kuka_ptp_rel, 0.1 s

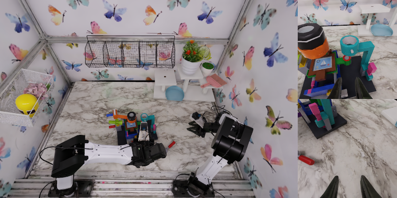R joints -31 105 61 -54 -54 -98, 312 -330 91, 35 74 -58, 90 -43 -1, 35. L joints -76 111 73 -25 -66 -59, 245 -54 152, 93 4 -35, 3 -100 -4, 24. Camera -125 -75 881, 63 -1 -77, 0 -100 1

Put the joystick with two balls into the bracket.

R: PTP_REL {A1 1.29, A2 0.00, A3 0.61, A4 -1.61, A5 1.95, A6 7.69}
L: PTP_REL {A1 0.03, A2 -7.65, A3 -8.37, A4 4.91, A5 1.86, A6 4.73}
L: GRIP(24.9)
